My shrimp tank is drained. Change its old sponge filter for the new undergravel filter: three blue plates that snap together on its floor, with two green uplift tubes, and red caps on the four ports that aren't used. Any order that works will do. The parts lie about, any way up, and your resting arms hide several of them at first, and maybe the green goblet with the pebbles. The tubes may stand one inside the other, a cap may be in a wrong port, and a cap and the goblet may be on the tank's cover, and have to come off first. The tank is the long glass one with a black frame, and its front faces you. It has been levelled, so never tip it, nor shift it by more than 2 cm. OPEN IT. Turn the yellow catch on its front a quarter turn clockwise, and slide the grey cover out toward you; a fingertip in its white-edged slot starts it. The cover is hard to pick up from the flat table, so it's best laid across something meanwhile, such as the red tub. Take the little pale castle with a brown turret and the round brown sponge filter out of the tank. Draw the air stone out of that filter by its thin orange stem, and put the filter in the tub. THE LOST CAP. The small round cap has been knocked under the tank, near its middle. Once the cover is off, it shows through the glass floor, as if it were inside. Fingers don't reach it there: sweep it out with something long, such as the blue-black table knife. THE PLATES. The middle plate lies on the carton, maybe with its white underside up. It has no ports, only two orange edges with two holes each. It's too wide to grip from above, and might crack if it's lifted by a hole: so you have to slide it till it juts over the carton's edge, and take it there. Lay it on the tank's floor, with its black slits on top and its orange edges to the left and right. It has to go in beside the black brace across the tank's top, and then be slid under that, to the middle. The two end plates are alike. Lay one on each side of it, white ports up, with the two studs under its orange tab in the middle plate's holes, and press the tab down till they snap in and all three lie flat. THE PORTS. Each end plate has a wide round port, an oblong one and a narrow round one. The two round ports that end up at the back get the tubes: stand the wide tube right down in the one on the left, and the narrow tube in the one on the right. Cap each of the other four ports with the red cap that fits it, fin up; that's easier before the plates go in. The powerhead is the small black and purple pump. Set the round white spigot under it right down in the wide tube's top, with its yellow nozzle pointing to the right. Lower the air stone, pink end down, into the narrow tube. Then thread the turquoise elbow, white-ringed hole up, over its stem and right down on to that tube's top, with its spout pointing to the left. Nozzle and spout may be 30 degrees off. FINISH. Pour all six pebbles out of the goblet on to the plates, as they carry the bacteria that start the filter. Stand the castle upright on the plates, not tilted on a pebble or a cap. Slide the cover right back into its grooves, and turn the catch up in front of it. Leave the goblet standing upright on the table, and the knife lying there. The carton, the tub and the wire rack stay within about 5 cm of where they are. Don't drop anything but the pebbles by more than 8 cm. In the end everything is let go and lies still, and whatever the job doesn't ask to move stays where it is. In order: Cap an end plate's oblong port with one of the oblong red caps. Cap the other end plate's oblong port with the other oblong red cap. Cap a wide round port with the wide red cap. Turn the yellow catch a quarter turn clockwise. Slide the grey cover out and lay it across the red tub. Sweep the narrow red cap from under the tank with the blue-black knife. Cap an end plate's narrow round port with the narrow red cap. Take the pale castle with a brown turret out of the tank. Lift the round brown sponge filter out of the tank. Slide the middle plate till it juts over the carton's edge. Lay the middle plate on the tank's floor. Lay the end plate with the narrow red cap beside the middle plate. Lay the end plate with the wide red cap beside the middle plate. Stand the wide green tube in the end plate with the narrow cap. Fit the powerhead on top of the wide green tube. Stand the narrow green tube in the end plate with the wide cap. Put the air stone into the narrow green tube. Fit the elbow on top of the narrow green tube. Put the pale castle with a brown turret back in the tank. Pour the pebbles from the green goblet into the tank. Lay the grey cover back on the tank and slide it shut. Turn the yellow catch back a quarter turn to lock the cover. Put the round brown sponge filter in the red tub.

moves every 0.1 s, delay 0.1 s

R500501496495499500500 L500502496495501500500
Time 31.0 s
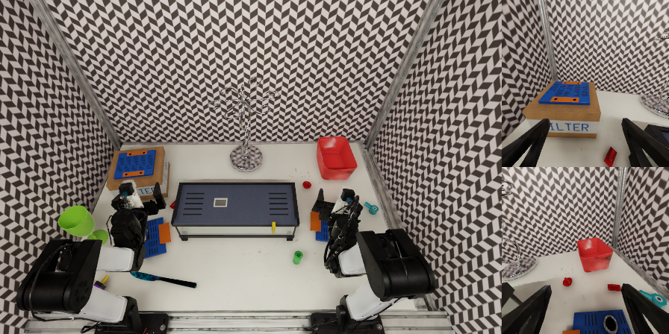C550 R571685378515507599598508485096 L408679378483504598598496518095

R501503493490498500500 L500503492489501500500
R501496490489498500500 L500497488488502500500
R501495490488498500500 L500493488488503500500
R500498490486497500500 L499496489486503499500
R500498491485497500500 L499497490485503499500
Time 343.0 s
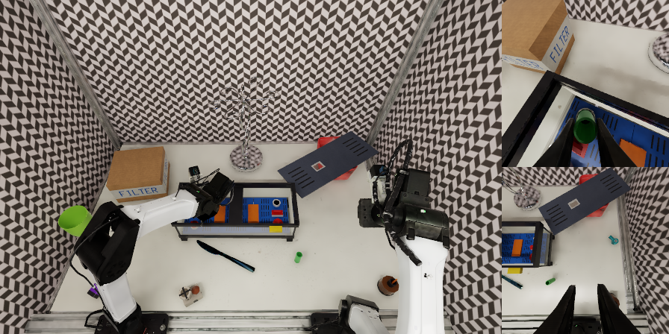C550 R577657345499581558600500501031 L450697379462570560589512543027

L501498502
L500498502
L501498502
L501498502
L501498502
L500499502
L500500502498500496500
L500501502495501491500
L499502503494501488500
L497503503493501487500
L497505503494501490500
L497507504495501493500
L497507503496501496500
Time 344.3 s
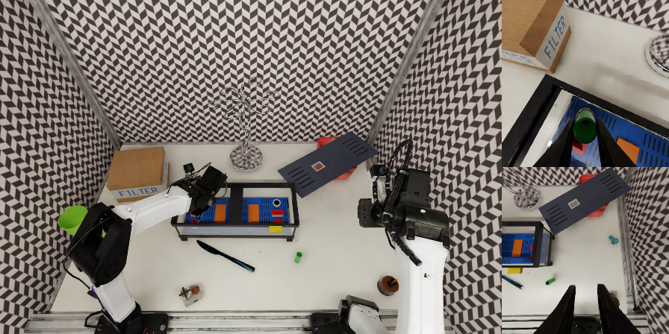C550 R577657345499581558600500501031 L449697380471577556590503543027

L498508502498501498500
L498509502
L498512502
L498515501
L497515500
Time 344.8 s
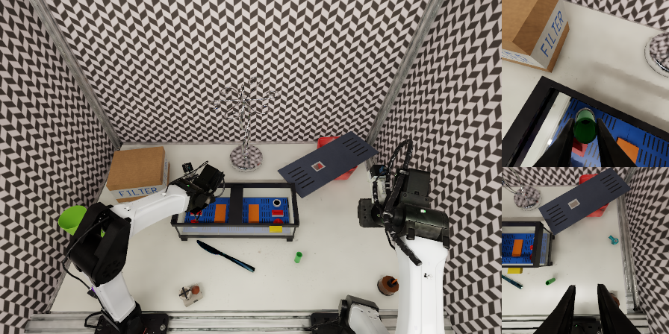C550 R577657345499581558600500501031 L449698381473579555590501543027

L497514500
L497513500
L497512500
L497512500
L497512500
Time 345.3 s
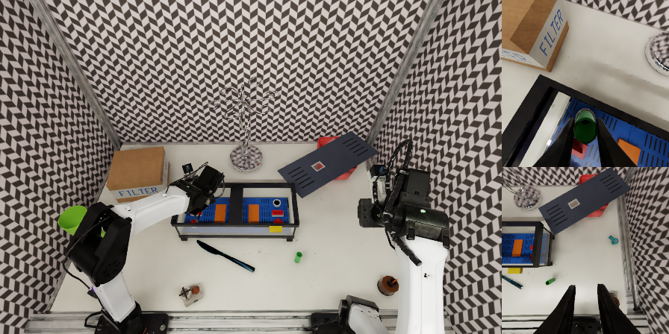C550 R577657345499581558600500501031 L449698381473579555591501542027

L498511500
L498508500
L498507500
L498506500
L498506500
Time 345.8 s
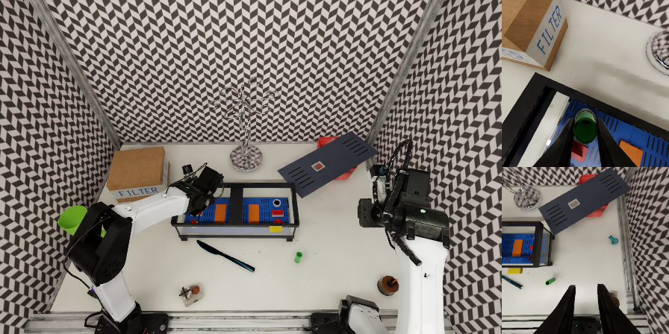C550 R577657345499581558600500501031 L449700381474579555591500542027

L498505500
L498505500498499501514
L498505500498499501511
L498504498498500501507
L500498497
L501495497
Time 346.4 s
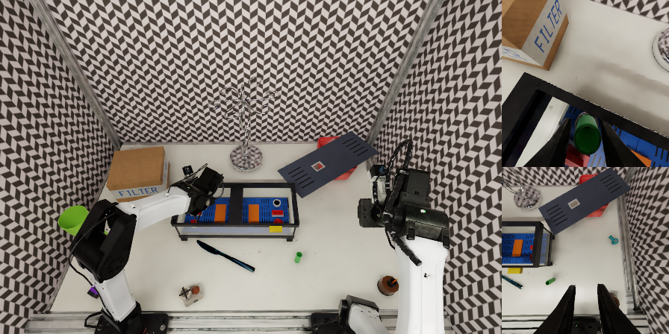C550 R577657345499581558600500501031 L448702381473580554590502543038

L501495497
L501482490499500501500
L501470484498500501500
L499455483498498500500
L498446484499497499500
L488450485497494499540
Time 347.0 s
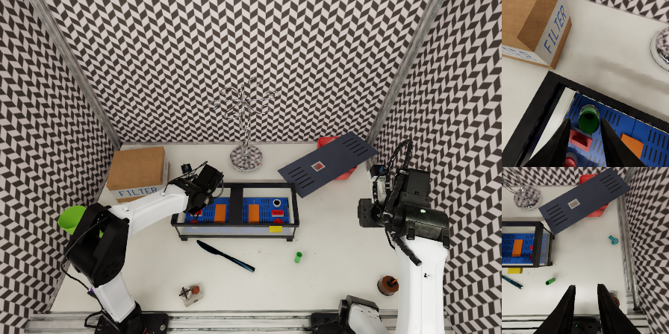C550 R577657345499581558600500501031 L448695378472581552590503543038

L479458484493492500540
L463459483489488499532
L451455483486484498511
L439450480486480496506
L437450476486479495500
